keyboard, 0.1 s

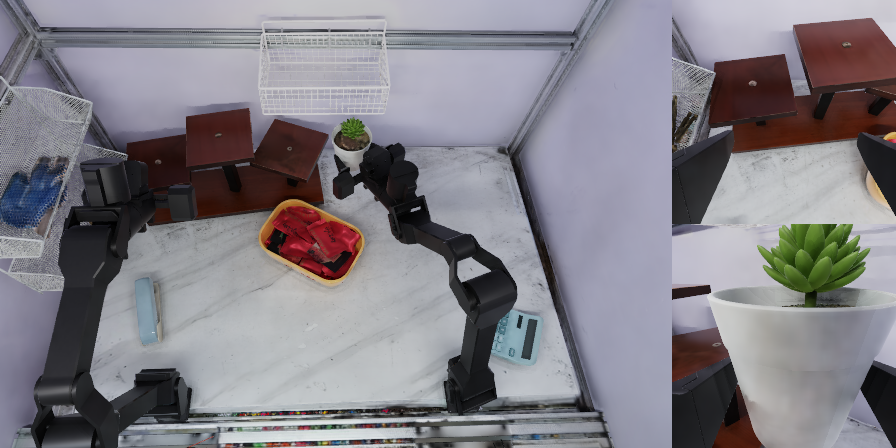R 51 765 619, -56 5 82, 83 0 57, 74. L -335 677 444, -4 62 79, 100 2 4, 86. Camera 967, 2 87 49, 100 -2 0

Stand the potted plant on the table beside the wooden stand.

R> d24 f8 s2 e3 x7
